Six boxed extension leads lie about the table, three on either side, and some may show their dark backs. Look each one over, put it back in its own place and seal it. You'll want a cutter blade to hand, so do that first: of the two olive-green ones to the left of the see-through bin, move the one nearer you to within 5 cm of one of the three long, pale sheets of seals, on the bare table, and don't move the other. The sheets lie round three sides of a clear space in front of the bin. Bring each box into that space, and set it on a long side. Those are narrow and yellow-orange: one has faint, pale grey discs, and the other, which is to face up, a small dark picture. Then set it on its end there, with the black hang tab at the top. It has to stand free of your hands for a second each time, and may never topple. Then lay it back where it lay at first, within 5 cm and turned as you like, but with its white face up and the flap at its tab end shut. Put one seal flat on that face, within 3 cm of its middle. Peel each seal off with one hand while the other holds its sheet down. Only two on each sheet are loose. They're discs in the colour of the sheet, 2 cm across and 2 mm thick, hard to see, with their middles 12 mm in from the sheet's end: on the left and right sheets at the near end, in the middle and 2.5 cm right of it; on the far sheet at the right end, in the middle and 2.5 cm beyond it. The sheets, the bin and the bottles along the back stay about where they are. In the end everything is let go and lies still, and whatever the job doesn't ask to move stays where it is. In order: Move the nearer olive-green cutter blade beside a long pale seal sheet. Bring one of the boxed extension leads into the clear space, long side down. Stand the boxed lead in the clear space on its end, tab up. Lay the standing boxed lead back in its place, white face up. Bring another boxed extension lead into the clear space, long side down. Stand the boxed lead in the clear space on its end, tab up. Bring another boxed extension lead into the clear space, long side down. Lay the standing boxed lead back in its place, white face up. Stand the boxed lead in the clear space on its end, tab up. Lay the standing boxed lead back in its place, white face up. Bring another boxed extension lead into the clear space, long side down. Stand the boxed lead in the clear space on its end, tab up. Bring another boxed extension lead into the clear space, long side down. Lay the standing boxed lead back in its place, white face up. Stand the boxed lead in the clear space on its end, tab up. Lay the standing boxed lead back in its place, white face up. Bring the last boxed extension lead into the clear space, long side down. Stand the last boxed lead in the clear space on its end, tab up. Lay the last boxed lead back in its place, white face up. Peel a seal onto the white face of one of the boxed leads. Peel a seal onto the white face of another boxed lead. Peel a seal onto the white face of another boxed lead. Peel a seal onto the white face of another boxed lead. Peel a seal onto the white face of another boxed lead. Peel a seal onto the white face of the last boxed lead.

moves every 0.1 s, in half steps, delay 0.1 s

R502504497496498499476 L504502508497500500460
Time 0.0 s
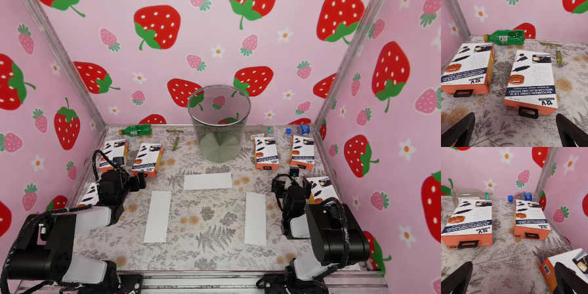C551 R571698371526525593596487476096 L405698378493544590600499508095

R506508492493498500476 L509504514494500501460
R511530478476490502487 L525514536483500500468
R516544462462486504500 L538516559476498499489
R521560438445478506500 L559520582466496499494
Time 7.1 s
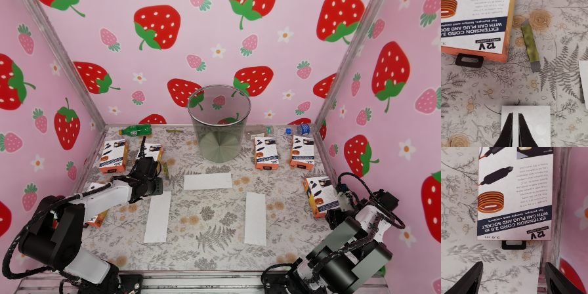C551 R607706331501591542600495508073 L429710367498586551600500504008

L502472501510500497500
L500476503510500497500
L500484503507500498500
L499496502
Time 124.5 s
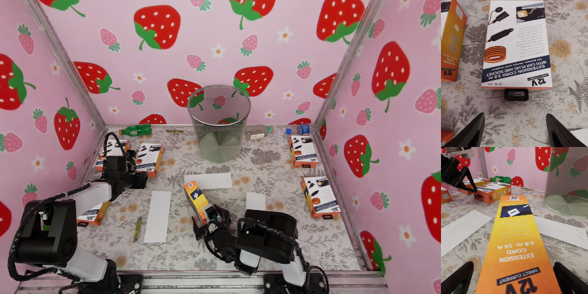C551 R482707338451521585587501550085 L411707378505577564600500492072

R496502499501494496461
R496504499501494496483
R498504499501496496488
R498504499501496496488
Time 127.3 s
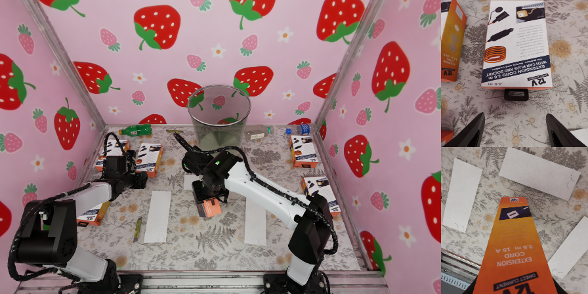C551 R486678340484597516593510535050 L411707378505577564600500492072

R526538475443512472490
R526528475460508477490
R521516476470506483490
R523500472480504487490
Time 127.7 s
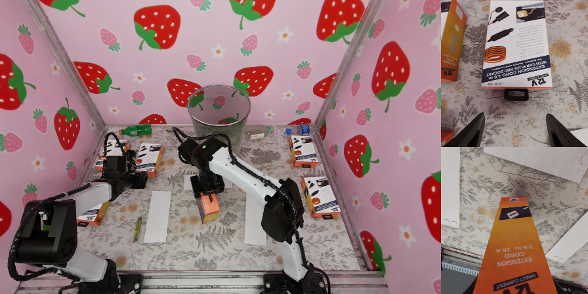C551 R486685342493600495596508528050 L411707378505577564600500492072

R523494472486502489490
R526494472486502489490
R525494474488502489490
R524494475488502489490
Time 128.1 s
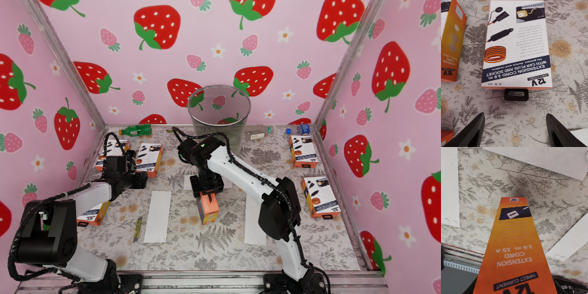C551 R486685342494600492596508527050 L411707378505577564600500492072

R524496475488502489490
R520498477490502490490
R516500482492502491490
R512500487494502495490
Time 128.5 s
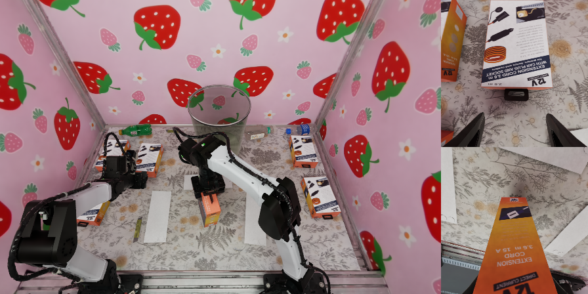C551 R487684340496599490596506527050 L411707378505577564600500492072

R506500492
R502500497
hold
hold
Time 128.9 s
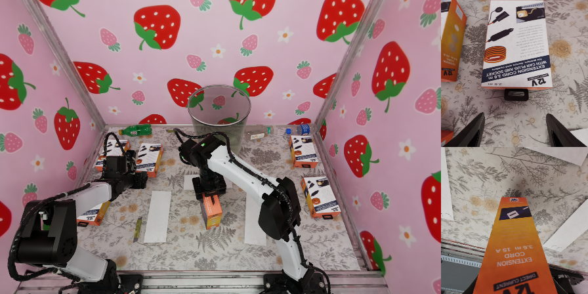C551 R488684339498599487596505526050 L411707378505577564600500492072

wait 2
R499508502498500499490
R499514502498500496490
R499530502495500494490
R498542503492500491490
R499546502490500490490
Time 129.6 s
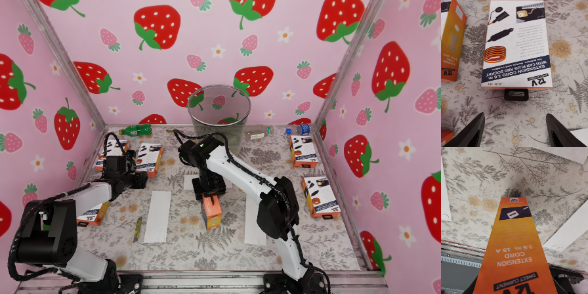C551 R488686339500599485597504526050 L411707378505577564600500492072

R499546502491500488490
R500534500492500491540
R502522501495500494540
R500510503500500497533
